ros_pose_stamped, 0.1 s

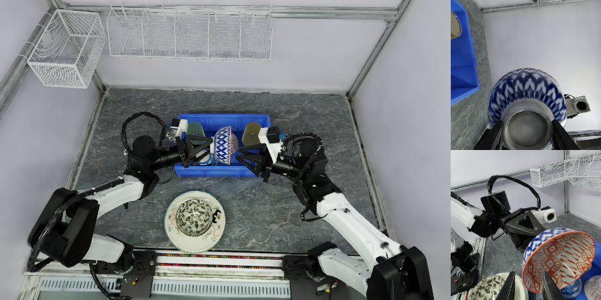R 253 -55 294, 28 96 -4, 93 -28 -22, 28. L 305 42 252, 33 -94 3, -11 -1 99, 47. Camera -104 -15 930, 50 1 -86, 3 -100 1
right_pose: {position: {x: 0.2535, y: -0.0555, z: 0.2939}, orientation: {x: -0.622, y: -0.366, z: -0.504, w: 0.473}}
right_gripper: {position: 0.0280}
left_pose: {position: {x: 0.3051, y: 0.0424, z: 0.2519}, orientation: {x: 0.693, y: 0.082, z: 0.157, w: 0.699}}
left_gripper: {position: 0.0475}

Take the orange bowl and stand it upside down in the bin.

right_pose: {position: {x: 0.2598, y: -0.0921, z: 0.2813}, orientation: {x: -0.655, y: -0.336, z: -0.501, w: 0.455}}
right_gripper: {position: 0.0287}
left_pose: {position: {x: 0.3078, y: 0.0413, z: 0.2314}, orientation: {x: 0.760, y: 0.066, z: 0.174, w: 0.623}}
left_gripper: {position: 0.0034}
